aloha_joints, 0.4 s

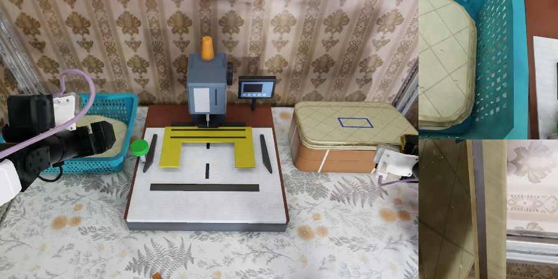R joints -25 105 50 41 -23 -94, 485 -441 155, 97 0 -23, 23 -2 97, 8. L joints -3 90 69 -17 7 -11, 457 285 198, 77 -12 -63, 4 -97 23, 77. Camera 8 -4 704, 66 3 -75, 2 -100 -2
[-0.051, 1.577, 1.198, -0.298, 0.116, -0.188, 0.83, -0.435, 1.829, 0.875, 0.715, -0.393, -1.639, 0.08]

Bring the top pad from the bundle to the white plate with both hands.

[-0.405, 1.378, 0.982, -0.128, -0.118, -0.745, 0.84, -0.426, 1.793, 0.936, 0.552, -0.368, -1.682, 0.00]
